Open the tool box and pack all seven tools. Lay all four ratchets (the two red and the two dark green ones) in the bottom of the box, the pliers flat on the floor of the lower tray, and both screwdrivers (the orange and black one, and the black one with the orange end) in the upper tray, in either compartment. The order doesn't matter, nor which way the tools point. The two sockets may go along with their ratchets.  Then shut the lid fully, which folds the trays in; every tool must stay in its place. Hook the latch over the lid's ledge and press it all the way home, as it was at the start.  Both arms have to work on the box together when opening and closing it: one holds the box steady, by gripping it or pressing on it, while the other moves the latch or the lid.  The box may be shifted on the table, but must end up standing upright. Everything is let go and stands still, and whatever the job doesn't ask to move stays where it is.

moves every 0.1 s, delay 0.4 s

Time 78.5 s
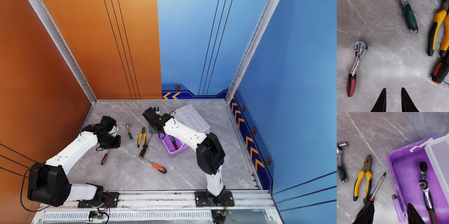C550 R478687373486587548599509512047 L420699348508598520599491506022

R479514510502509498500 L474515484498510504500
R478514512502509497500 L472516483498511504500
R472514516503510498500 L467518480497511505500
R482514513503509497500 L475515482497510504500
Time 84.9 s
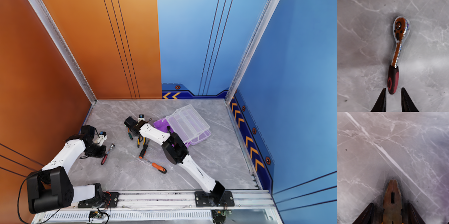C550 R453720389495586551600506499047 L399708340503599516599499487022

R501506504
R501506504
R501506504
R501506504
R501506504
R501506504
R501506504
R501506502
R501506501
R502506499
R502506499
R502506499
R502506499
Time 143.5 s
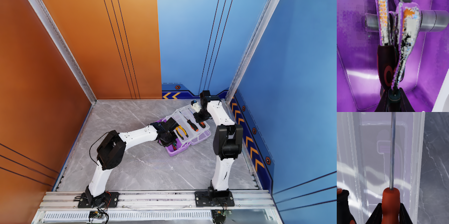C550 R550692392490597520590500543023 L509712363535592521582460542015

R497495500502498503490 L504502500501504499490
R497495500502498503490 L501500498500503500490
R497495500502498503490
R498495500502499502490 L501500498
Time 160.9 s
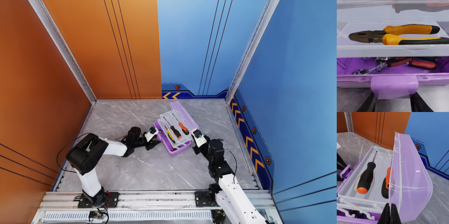C550 R532676354457528586582472550003 L486707368580544541546499411046

R481516492509492476500 L499501498
R481517492509492475500 L499501498
R482519492509491475500 L499501498
R483520493509491475500 L499501498
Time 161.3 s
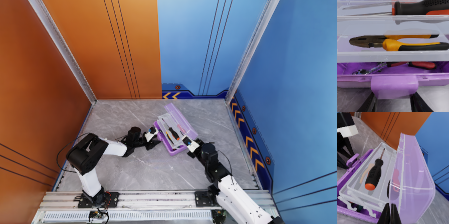C550 R526679350458530585567447552003 L486707368580544541546499411046

R485522494508491476500 L499501498
R486523495508491475500 L499501498
R488524496508490476500 L499501498
R491523497508491478500 L499501498
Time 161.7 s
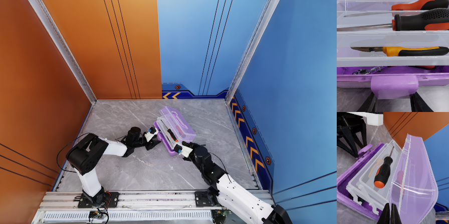C550 R520684347459535584546428552003 L486707368580544541546499411046

R494518498506493484500 L500501498
R497516500506495487500 L500502498498500502500
R498514500505496489500 L500502498498500502500
R499513500504497490500 L500502498497500503500
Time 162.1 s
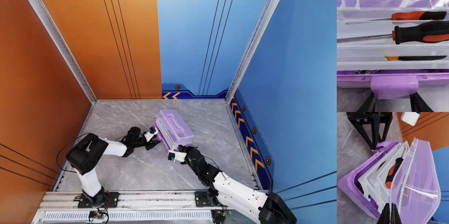C550 R516691345459540582519416551004 L486707368580543541546499411046

R500509501503498493500 L500502498497500503500
R501509501503498494500 L500502498497500504500
R501510501503498494500 L500502498496500505500
R501510501503498494500 L500502498496500505500
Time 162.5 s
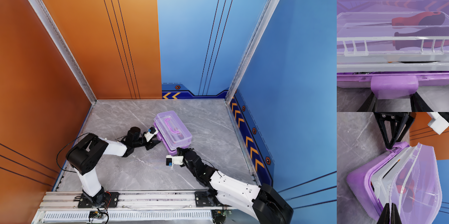C550 R514696344459543580502412548004 L486707368580543541546499411046

R501509501503499494500 L500502498496500506500
R502509501503499494500 L500502498496500506500
R503507502503500496500 L500502498496500506500
R503505502502501498500 L500502498497500505500
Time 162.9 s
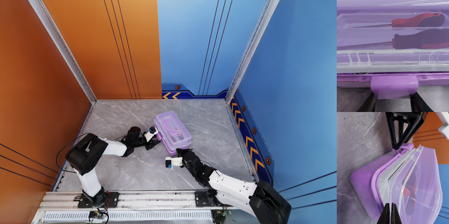C550 R513698344459545580495412547004 L485707368580545541546499411046

R503503502 L500503498497500504500
R503502502 L500502498497500503500
R504502502 L500502498497500503500
R504502502 L500502498497500503500
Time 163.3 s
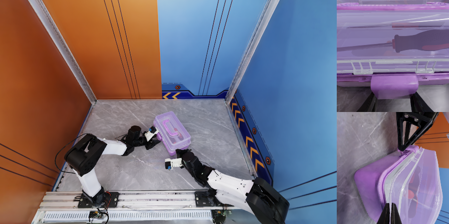C550 R513700344459546579489412545004 L485707368579547540546499411046

R504502502 L500502498497500503500
R504502502 L500502498497500503500
R504502502 L500502498497500503500
R504502502 L500502498498500503500
R503502502 L500502498
R503501501 L500502498
R503501501 L500502498
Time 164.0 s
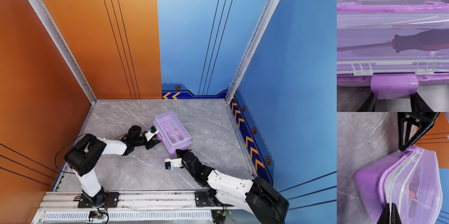C550 R513700344459545579489411545004 L485707368578548539545499411046

R503501501 L500502498
R503501501 L500503498
R503501501 L499503499
R503501501 L499503499
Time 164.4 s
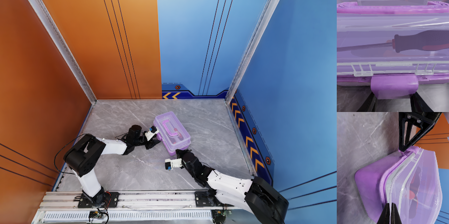C550 R513700344459545579489411545003 L485707368578549539545499411046

R503501501 L499503499
R503501501 L499503499
R503501501 L499503499
R503501501 L499503499
R502501501 L499503499
R502501501 L499503499
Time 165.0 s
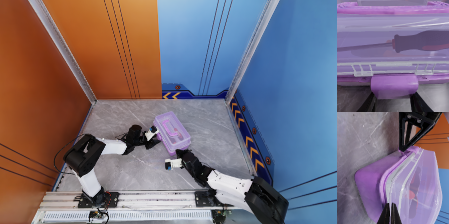C550 R513700344459545580489411544003 L485707368578549539545499411046

R502501501 L499503499
R503501501 L499503499
R502501501500501500514 L499502500499499501540
R502501501500501500507 L499501500499499501540
R505495493 L501497502501499499527
R506489484 L503491505504499498500
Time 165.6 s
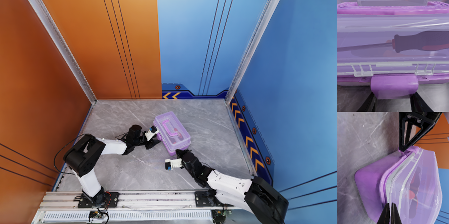C550 R513700344459545580489411544003 L485707368578549539545499411046

R507477486 L504488507505500497500
R507473492496498499500 L504488507506500497500
R506477498493498496500 L504487508506500497500
R498475510494497497500 L500483506507500496500
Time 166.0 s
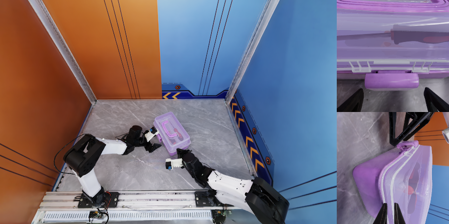C550 R515697344462541583491409541010 L484710366576554536546495411088

R491479518494495497500 L496480504507500496500
R487484519494494498500 L494478503507500496500
R480491521495493499500 L488477501508500495500
R477495520496492501500 L483479500508501494500
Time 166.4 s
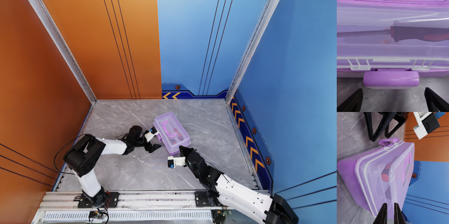C550 R518686344463538585494408539010 L484710365575555536546494412088

R477494519498493503500 L482482499508501495500
R480495514501494505500 L491483502508502495500
R483498508502494505500 L500483504508503495500
R486502505501494505500 L504484505508503496500
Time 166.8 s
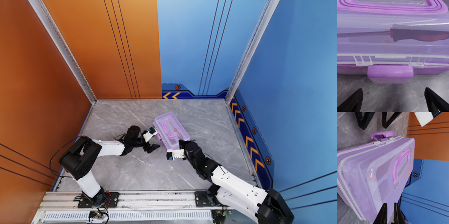C550 R516686352467546582488412545010 L480708364575554537548494412088

R489502502500494504500 L503485505508503496500
R491505499499495503500 L503485506508503496500
R492508497498495502500 L503486506508502496500
R492511497498495502500 L503486506508502496500
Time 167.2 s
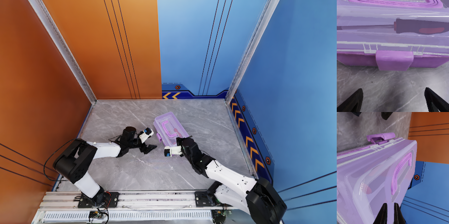C550 R513687356466545582489411544010 L477707363576554537548493413088

R493514496497495502500 L503486506508502496500
R493517495496495501500 L503486506508502496500
R494519494495495500500 L503486506508502496500
R495519493494495499500 L503486506508502496500
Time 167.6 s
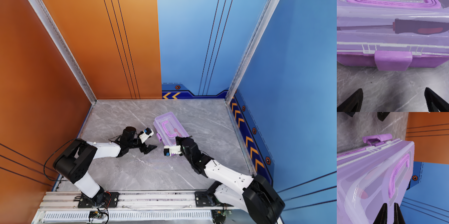C550 R513687357464542583491410542010 L477707362576553537547494412088

R496519492493495499500 L503486507508502496500
R496519492493495498500 L502487507507501497500
R496519492493495498500 L502489505505501497500
R496519492492495498500 L502491504504500498500
